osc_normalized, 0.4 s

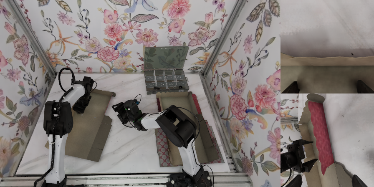R 403 45 67, 59 63 -50, -35 -36 -87, 69. L 486 275 17, 11 37 -92, 95 -30 0, 80. Camera -108 -28 900, 60 -8 -79, -11 -99 2

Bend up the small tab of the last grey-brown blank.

[-0.145, 0.062, -0.106, -0.107, 0.104, 0.135, -0.47, 0.000, 0.001, -0.001, 0.000, 0.000, 0.000, -0.70]
